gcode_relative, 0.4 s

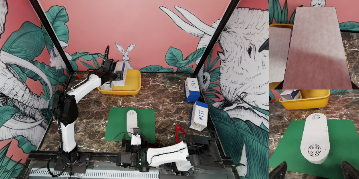R 134 -43 110, 86 22 -47, 17 -97 -16, 95. L 526 107 192, 70 -15 -70, 1 -98 22, 79. Camera -106 -73 878, 60 5 -80, 8 -100 0

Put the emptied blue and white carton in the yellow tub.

T1 G91 G1 X-2.2 Y6.9 Z-3.3 A-2.8 B-1.1 C-0.3 S94.8
T2 G91 G1 X14.7 Y-3.7 Z-28.2 A4.9 B-2.2 C0.3 S75.3
